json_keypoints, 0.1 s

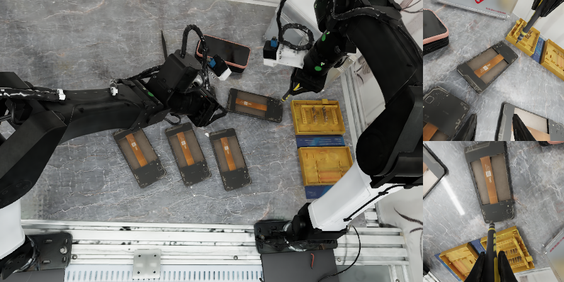R 336 -308 133, -5 7 -100, 89 -44 -7, 14. L 311 -124 78, 19 -78 -59, -82 -46 34, 41. Camera -8 10 707, 34 -17 -93, -6 -99 15
{"right": {"points": [342.0, -315.6, 252.6, 321.0, -300.1, 134.3, 351.3, -315.0, 131.8]}, "left": {"points": [288.7, -29.8, 149.0, 286.2, -137.6, 88.2, 336.5, -109.6, 67.3]}}

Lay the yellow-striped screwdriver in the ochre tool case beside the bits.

{"right": {"points": [333.9, -299.5, 254.4, 318.2, -270.5, 138.5, 331.2, -285.3, 134.8]}, "left": {"points": [266.5, -11.0, 155.8, 267.4, -128.3, 115.8, 324.3, -107.8, 104.4]}}
